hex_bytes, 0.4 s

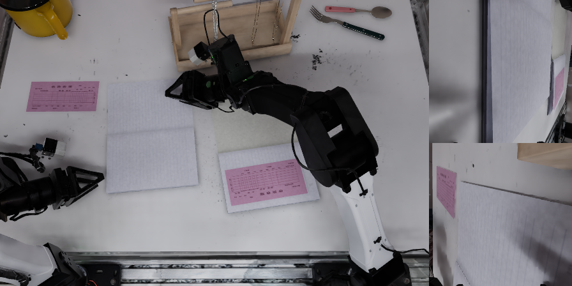R -97 819 429, -84 53 11, 54 83 14, 49. L -276 821 214, 79 50 36, 51 -86 8, 50. Camera 852, -1 94 35, 100 1 0

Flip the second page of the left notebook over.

8008008008008008007258098007FF7F5805805726
